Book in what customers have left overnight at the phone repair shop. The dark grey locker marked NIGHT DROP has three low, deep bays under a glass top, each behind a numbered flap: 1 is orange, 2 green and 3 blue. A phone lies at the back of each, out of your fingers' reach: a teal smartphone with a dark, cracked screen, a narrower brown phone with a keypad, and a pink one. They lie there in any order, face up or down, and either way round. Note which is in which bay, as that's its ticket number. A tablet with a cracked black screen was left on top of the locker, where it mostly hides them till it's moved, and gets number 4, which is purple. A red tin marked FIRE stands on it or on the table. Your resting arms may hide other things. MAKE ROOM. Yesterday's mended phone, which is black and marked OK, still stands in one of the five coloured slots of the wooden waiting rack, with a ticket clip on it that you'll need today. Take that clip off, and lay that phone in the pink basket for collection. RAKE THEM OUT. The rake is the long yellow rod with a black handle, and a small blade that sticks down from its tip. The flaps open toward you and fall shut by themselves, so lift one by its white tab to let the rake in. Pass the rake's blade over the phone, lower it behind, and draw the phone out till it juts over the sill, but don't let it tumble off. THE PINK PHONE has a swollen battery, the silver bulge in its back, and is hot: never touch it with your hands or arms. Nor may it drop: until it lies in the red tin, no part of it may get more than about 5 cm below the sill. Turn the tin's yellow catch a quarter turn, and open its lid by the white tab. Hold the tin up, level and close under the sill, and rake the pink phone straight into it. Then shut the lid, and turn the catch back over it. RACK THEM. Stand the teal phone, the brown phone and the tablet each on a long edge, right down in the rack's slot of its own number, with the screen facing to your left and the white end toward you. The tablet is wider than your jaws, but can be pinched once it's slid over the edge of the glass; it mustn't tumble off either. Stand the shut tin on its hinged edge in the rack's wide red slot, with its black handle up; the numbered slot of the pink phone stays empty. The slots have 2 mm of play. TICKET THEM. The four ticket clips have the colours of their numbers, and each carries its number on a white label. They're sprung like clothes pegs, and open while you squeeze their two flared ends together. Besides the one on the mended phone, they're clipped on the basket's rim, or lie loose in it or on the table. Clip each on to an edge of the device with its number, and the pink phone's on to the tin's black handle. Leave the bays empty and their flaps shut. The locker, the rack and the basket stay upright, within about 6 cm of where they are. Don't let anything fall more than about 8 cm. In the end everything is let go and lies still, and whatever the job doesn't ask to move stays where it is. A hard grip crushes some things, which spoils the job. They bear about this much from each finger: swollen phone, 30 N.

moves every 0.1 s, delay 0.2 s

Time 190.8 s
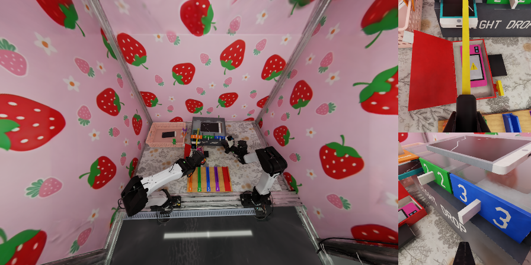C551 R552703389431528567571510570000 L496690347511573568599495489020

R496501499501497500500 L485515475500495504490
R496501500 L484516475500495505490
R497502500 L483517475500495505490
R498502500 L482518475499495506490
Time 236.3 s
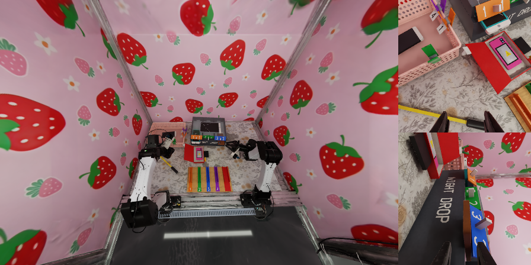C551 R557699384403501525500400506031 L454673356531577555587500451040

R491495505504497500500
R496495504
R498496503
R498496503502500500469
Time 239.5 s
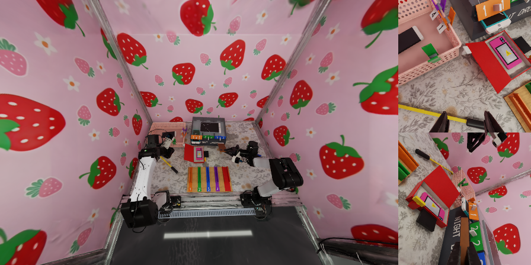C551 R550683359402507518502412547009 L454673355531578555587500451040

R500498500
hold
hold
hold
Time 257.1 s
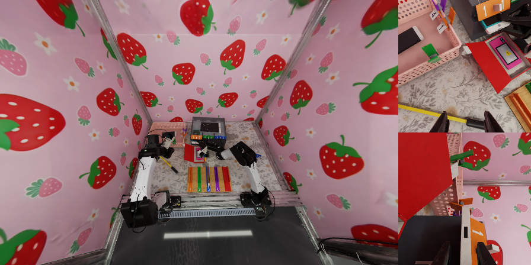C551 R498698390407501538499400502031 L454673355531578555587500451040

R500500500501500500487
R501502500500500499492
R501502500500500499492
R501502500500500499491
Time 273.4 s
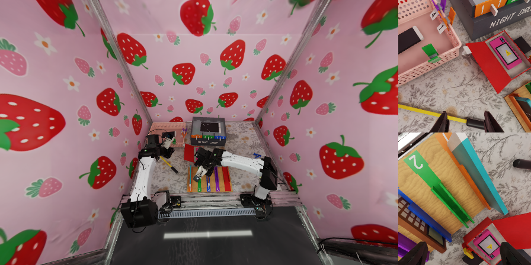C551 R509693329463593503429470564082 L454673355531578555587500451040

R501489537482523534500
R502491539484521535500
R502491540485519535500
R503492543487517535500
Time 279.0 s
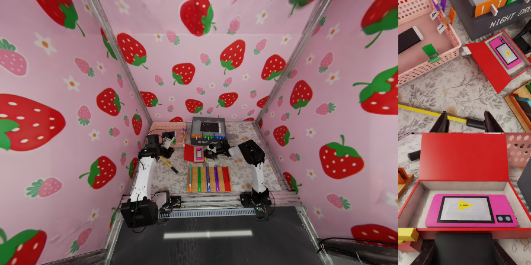C551 R516720371406534496496501600060 L454673355531578555587500451040

R500489499
R500489500
R500490500
R500491501
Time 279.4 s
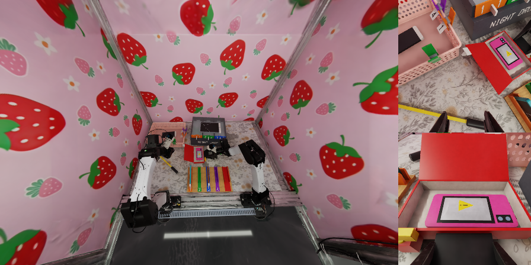C551 R517719370407535495496503600060 L454673355531578555587500451040

R500493502
R500494503503500502490
R499494503503500502490
R499494503503500502490
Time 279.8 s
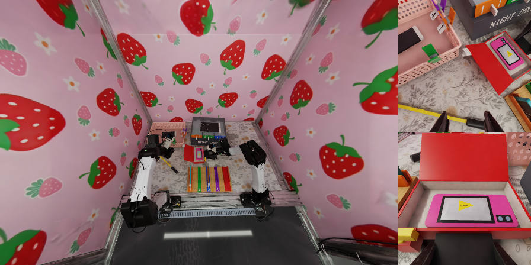C551 R517719370407536495497505600060 L454673355531578555587500451040

R499494503503500502490
R499495503503500502490
R499495503503500502490
R499495503503500502490
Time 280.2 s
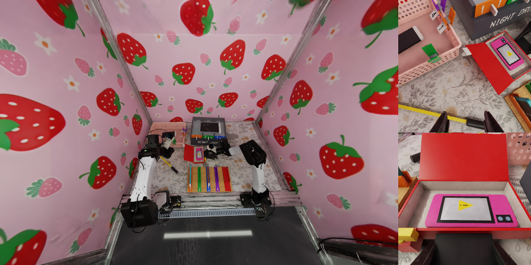C551 R517719370407536496497505600060 L454673355531578555587500451040

R500496502
R500497501
hold
hold
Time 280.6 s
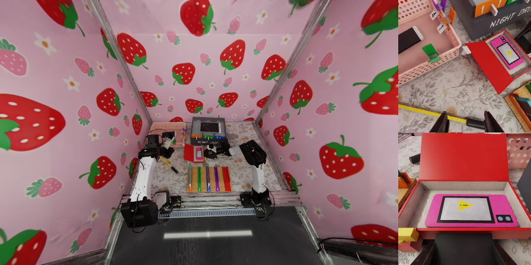C551 R516718370406535497497502600060 L454673355531578555587500451040

hold
hold
R501480490 L507499498499509499482
R501461480 L515498495499518497482
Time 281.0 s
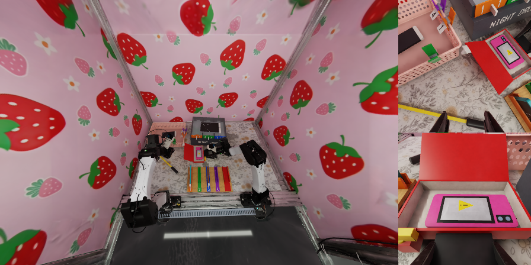C551 R516718370406535497497502600060 L454673355531578555587500451040

R508444475500498499490 L522496493499526495491
R512438476501497498490 L525493491500530494500
R522446477498495497490 L528491488502532492500
R532458476495494496490 L529490487502533491500
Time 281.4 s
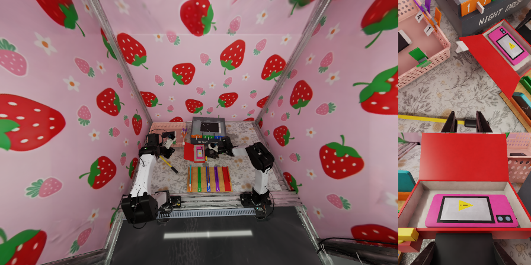C551 R518700365406533498497497600060 L458673355542578547577497436023

R534470479493493496490 L530490485504532488500
R532472482493493498490 L530489485505531487500
R522478482493493500490 L531489484506530485500
R515483482494493501490 L531487485507529483500
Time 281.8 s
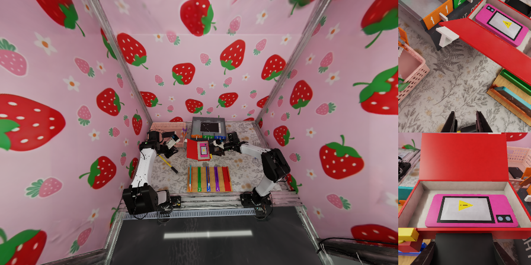C551 R528686362407536496495496600060 L465672353560573533554493416023

R509488484494494501490 L532486485509528481500
R506491488495495502490 L532486485510526479500
R503492492496496502490 L530485486511522480500
R501492494497497503490 L528486486509519480500
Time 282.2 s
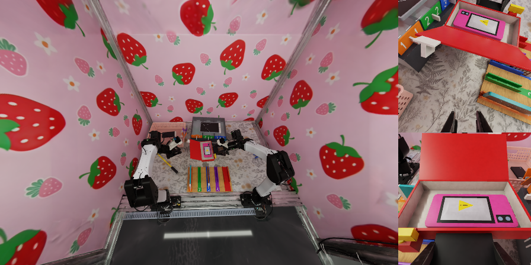C551 R532683358408538492491499600060 L472671351575562521531495405023

R500491496497497503490 L523488487507514483500
R500491497497497503490 L518493488503511486500
R499492497497497503490 L514495489500507489500
R499494497497497503490 L511496491499505491500
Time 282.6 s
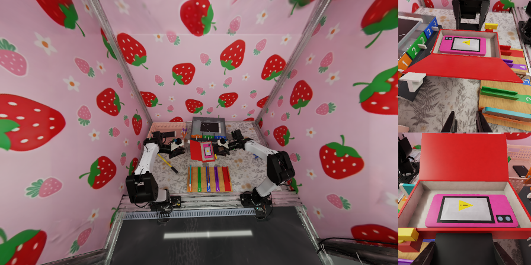C551 R532682358408538491491500600060 L478669350585550515515503401023

R500498497497498502490 L508498491497504493500
R500502498497499501490 L507498492497503494500
R500504500 L506499493496502495500
R500504501 L505499492496502495500
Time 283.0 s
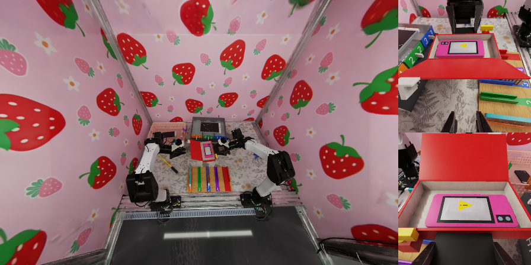C551 R532679357407535489488501599060 L479668349587547513512505401023

R500504501 L505499492496502495500
R500504502 L504500493496502496500
R500504502 L503500495496501497500
R500502501 L502500497
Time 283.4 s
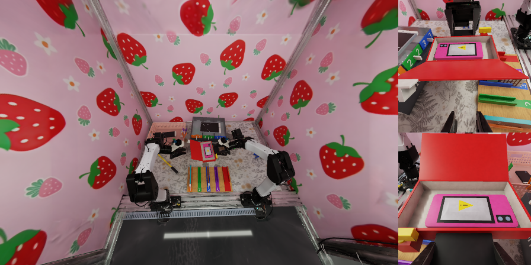C551 R532680357407534488488502599060 L480668348589545511511503401023

hold
hold
hold
hold
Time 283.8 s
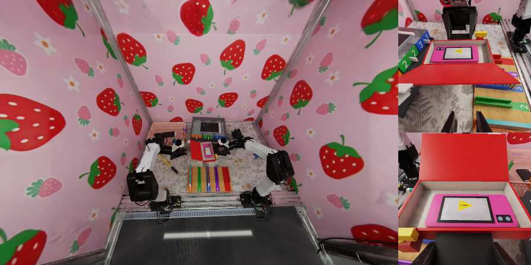C551 R532680357407535488488502599060 L481668347590543510511500401023

L514503500
L529506499498499500500
L528505500
L520487507502496500500
L513473514504494500500
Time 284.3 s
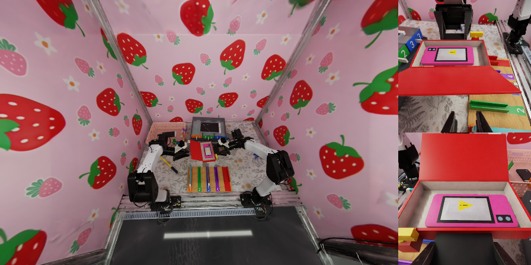C551 R532680357407535488488502599060 L489671344590543504506495400023

L517468514504495503500
L522465513505497505500
L526468514505496507500
L527473514505495508500
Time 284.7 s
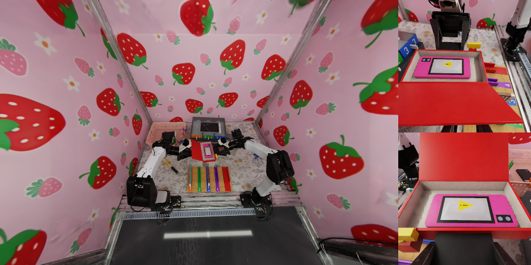C551 R532680357407535488488502599060 L495665345590543504507493400023

L528481515504494509500
L529485517505494509500
L529492520505493509500
L529498522504493509500
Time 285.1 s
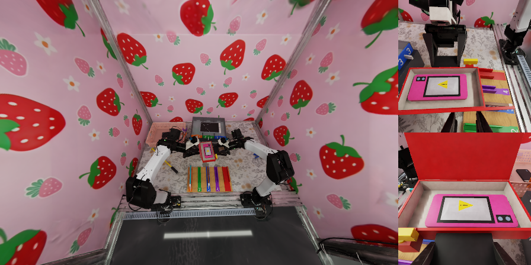C551 R532680357407535488488502599060 L505660345587549502505494400023

L527504523505493509500
L526506523506493509500
L523510523507493508500
L521511522507493508500
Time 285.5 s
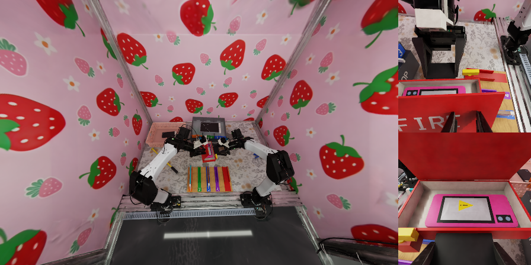C551 R532680357407535488488502599060 L515664346582557499505491401023

L517514522507493507500
L514515522508493507500
L510514522508494506500
L506515520507494506500
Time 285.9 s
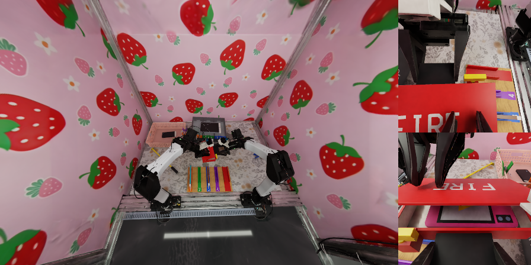C551 R532680357407535488488502599060 L521671346577564499506491401023

L503514518506494504500
L502512516506495502500
L501508515506495501500
R499498499 L500507513505495502500
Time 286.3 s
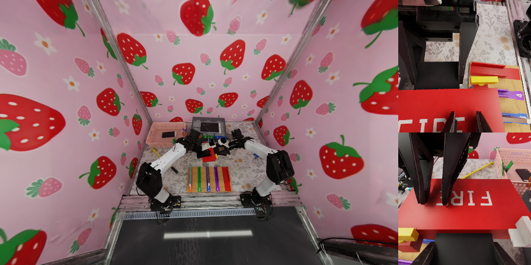C551 R532681357407536489489502599060 L522675348575566501507493400023

R499497498 L499506512504495503500
R499497498 L499505511504495503500
R499497498 L498491511503495503500
R499497498 L497477511503495503500
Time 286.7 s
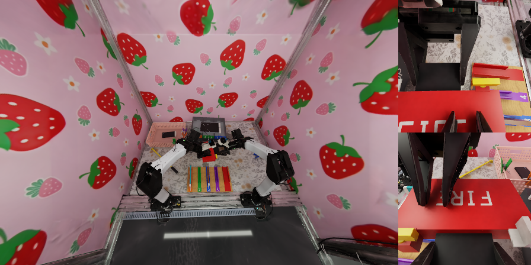C551 R533681358407536489489502599060 L523675349575566502507495400023

R502497498500505502490 L502477509503489503500
R505498499500512501490 L508479506504484501500
R509502499500518499490 L512486502504479500500
R511504503500522498490 L511485502505476499500
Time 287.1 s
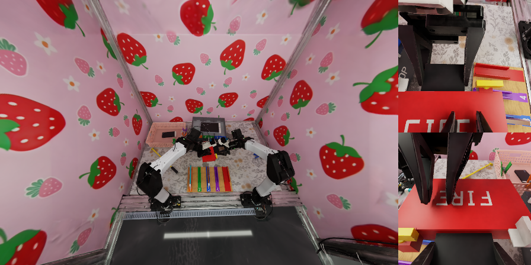C551 R533679356406533491491501600060 L524673349573569505513494401023

R510504510501525497490 L509485505505473498500
R510505514502527497490 L507485507505471498500
R511505516502529497490 L505485506505471497500
R511504517503529497490 L503484505505470497500
